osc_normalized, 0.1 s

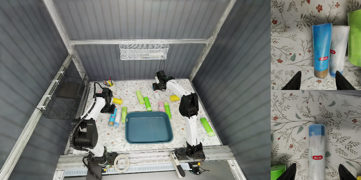R 547 -160 110, 48 5 -88, 12 -99 1, 71. L 310 270 115, 12 -2 -99, -17 -98 0, 52. Camera -124 90 908, 63 -4 -77, -6 -100 0

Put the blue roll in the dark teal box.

[-0.004, 0.001, -0.006, 0.000, 0.006, -0.001, -0.44, 0.004, -0.001, -0.052, 0.000, -0.004, 0.000, -0.06]
